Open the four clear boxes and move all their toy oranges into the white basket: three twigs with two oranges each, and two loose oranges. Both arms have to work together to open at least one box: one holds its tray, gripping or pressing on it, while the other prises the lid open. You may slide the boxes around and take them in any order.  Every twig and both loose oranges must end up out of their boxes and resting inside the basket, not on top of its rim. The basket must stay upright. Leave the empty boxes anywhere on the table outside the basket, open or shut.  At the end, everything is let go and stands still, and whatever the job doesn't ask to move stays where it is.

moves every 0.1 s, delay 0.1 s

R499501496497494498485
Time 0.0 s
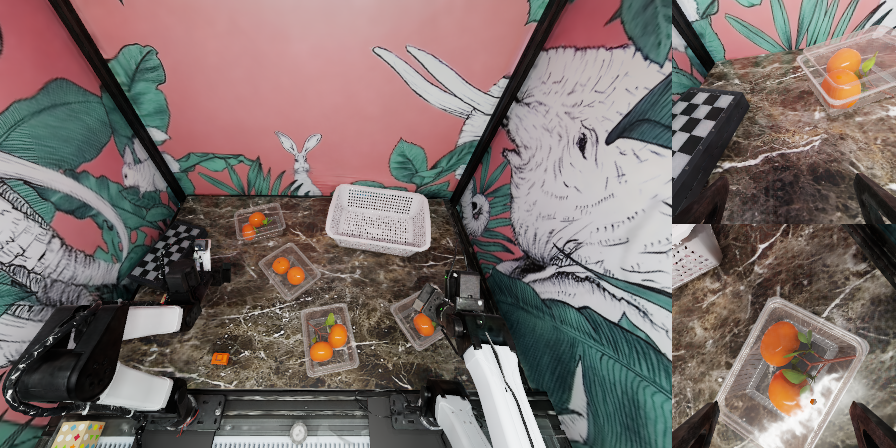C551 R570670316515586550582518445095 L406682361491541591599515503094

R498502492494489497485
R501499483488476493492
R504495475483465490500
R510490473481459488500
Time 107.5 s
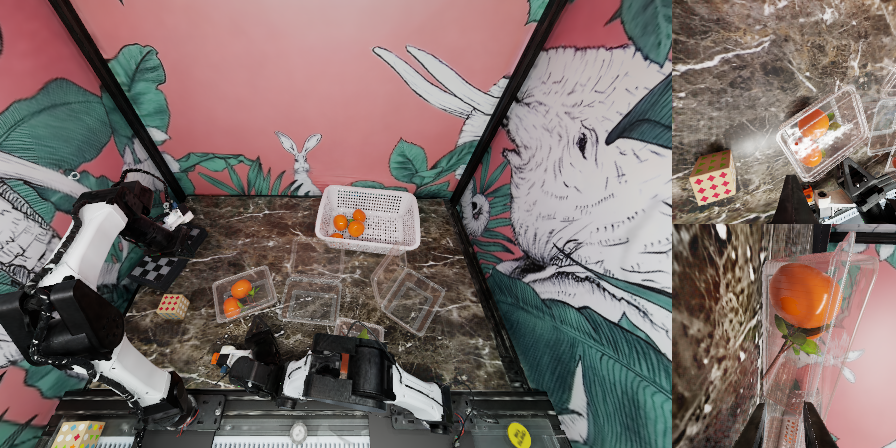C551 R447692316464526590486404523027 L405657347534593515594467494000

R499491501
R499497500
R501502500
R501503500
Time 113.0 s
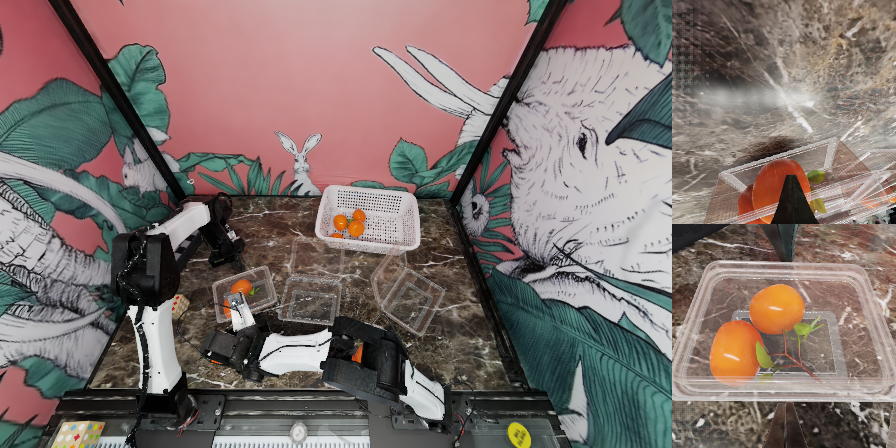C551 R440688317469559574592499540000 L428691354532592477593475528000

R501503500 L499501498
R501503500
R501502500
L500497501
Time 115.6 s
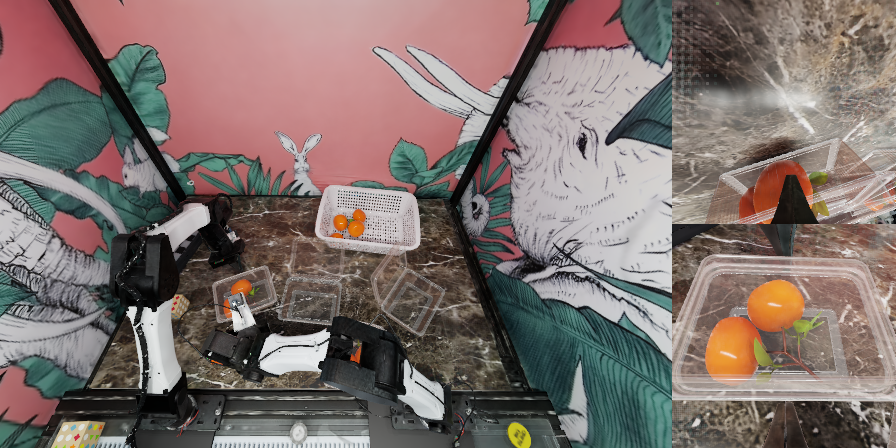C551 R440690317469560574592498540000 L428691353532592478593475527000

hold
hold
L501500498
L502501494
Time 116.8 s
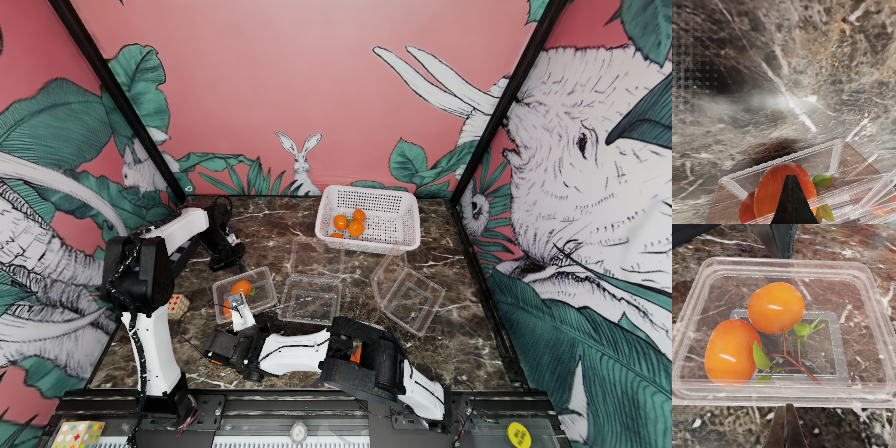C551 R440689317469560574592499540000 L428692351531593482593474525000

R500496501 L505501489495499499500
R500494502 L505500488495499499500
R499492503 L505500488495500499500
R499491503 L505500488495500499500
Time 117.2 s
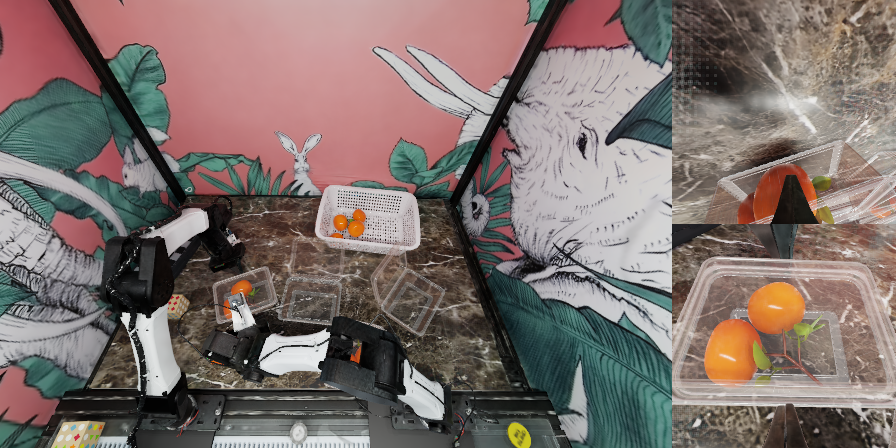C551 R440689317469560574592499540000 L428692351531593482593474525000

R499489503 L505500487494500499500
R499485504 L505500486494500499500
R498482504 L505500486494500499500
R498480505 L505500486494500499500
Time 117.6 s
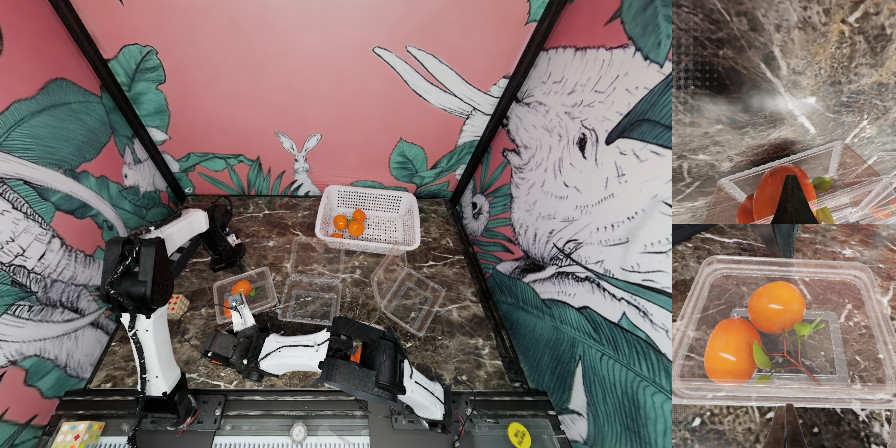C551 R440689317469560574592498540000 L429692351531594483593474525000

R498479506 L504500486494500499500
R497479506 L504500486494500499500
R497479506501501503500 L504500487494500499500
R497479506502502504500 L504500487494500499500
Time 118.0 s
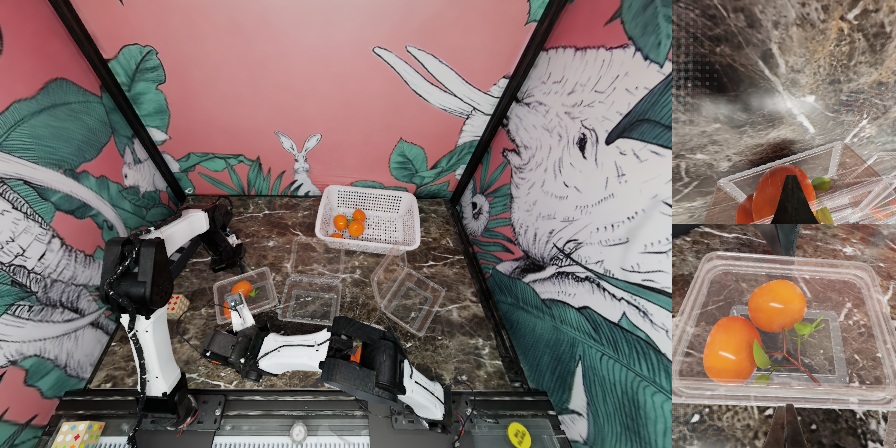C551 R440690316470562573591496540000 L429692351531594483593474525000

R497479507502502504500 L503500488494500499500
R497479507502502504500 L503500488494500499500
R496479508502502505500 L502500489494500499500
R496480508502502505500 L502500490495500499500
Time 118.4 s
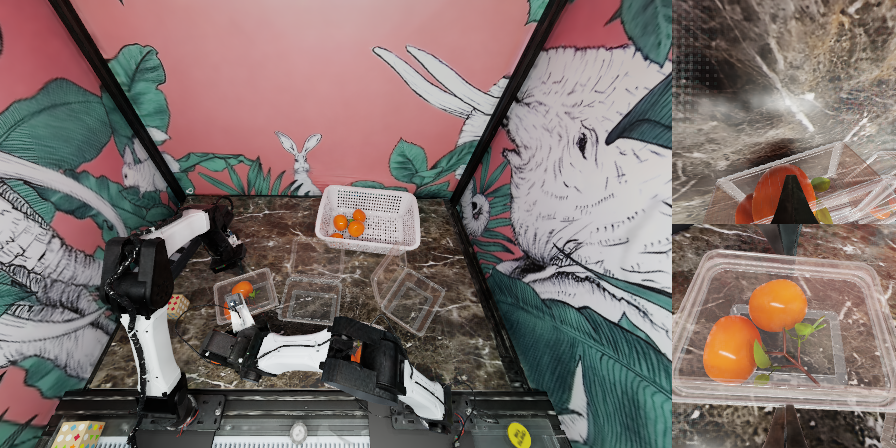C551 R440689316471562573591495541000 L429692350531593482593474526000

R497484508502502505500 L501500492496500499500
R500495502 L497501507
R499503493 L493503524510499501500
R498505489499498498500 L494504528512499501500
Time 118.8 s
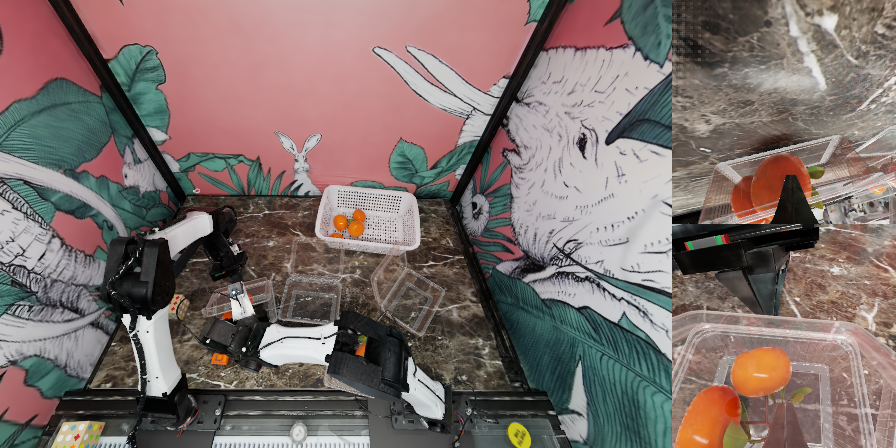C551 R440683321471559575593500537000 L432691340533589468593476528000

R499505490499498498500 L495504528512500501500
R500505493 L495505526512500501500
R502505497 L495506521509500502500
R503505500 L496506514507500502500
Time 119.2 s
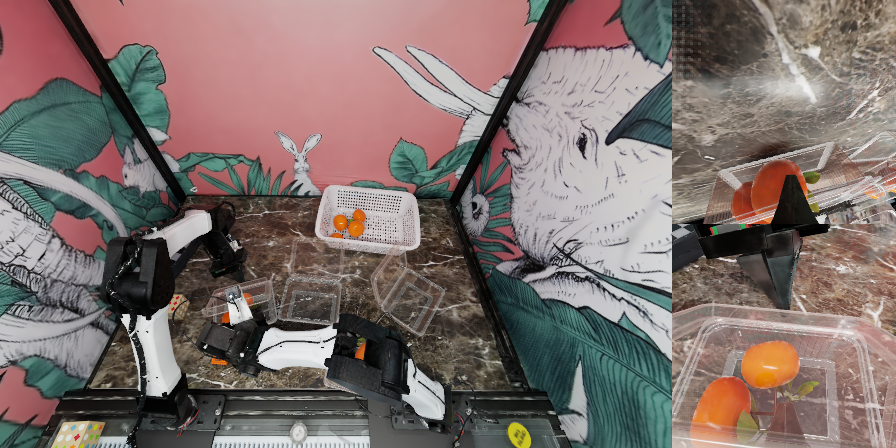C551 R439683319469559575592500538000 L431691345533591473593475528000

R503505500 L498504509504500501500
R502504500 L499503505
R502504500 L500502501
R501503500
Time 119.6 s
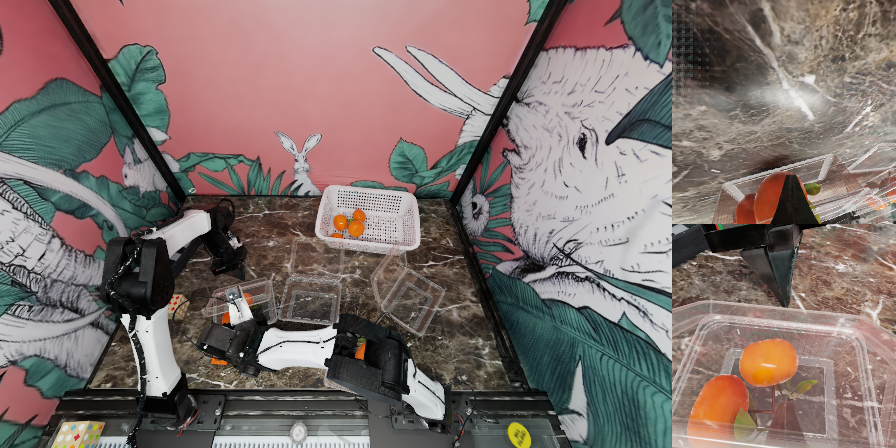C551 R439684319470559575592499539000 L430692348532592478593474526000

R501503500
R501503500
R500502500
R500502500
R500502500
R500502500
R500502500
R500502500
R500502500
hold
R500502500 L501499494496502499500
L503499489492503498500
R500501500 L506498479483507494500
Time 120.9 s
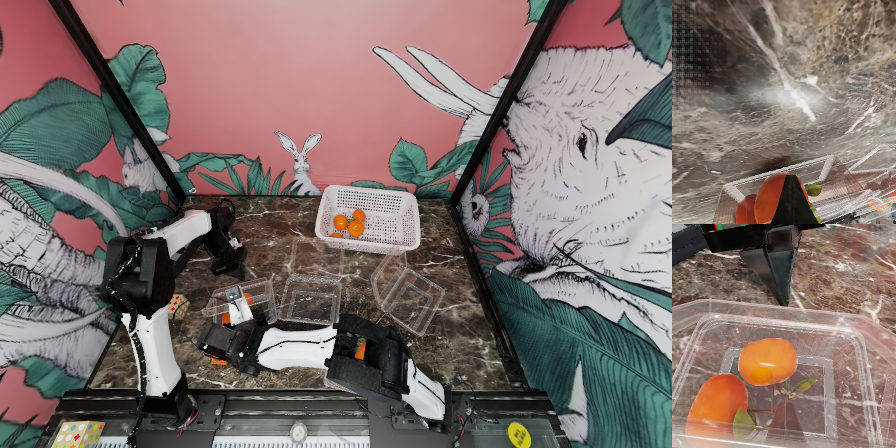C551 R440684319470559575592498538000 L430692347532592476593475527000

R500500500 L509495471477510491500
R500492500 L509494472479509491500
R499484501 L509491473484507493500
R497469506500498500500 L507489480491505495500
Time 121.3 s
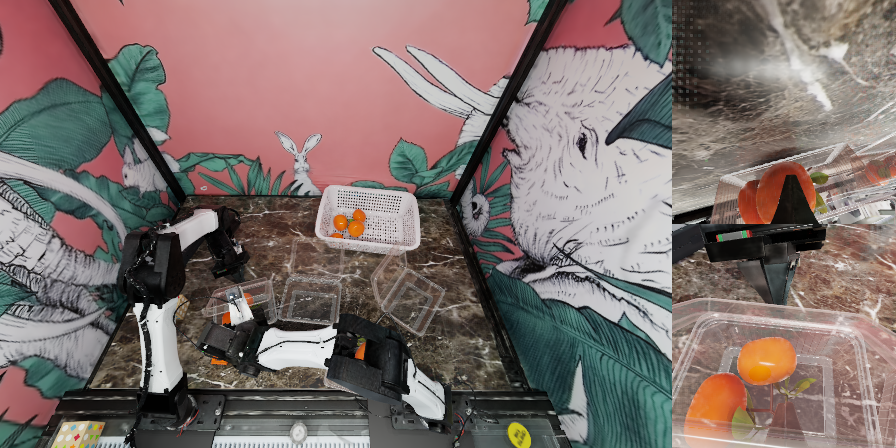C551 R440684319471560574592497538000 L431694341534584457594475525000

R492454510 L506489487496503496500
R489445519500497503500 L505490492497502497500
R488441526500497503500 L504489495497501497500
R489449533500497501500 L498483506501499494500
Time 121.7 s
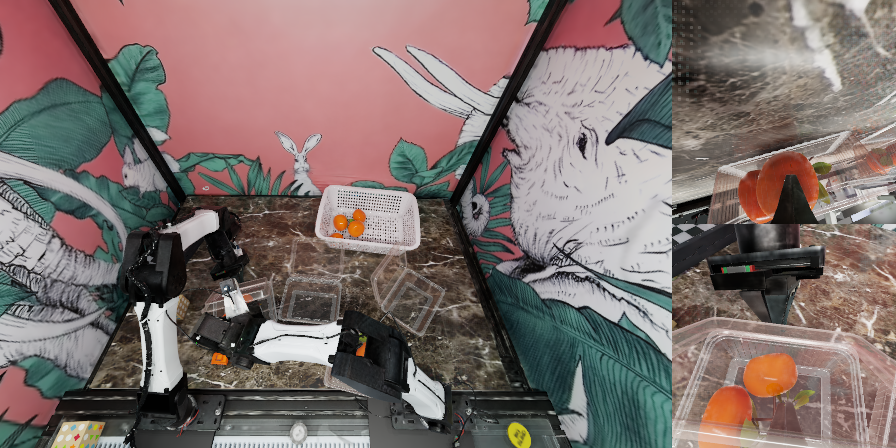C551 R438676322470561574592498539000 L432693338534581453594474524000

R488458535500496500500 L494478518505496490500
R487476536499495498500 L475474532513490485500
R486497537498494496500 L456473540520485482500
R486514537498494494500 L434470537529487484500
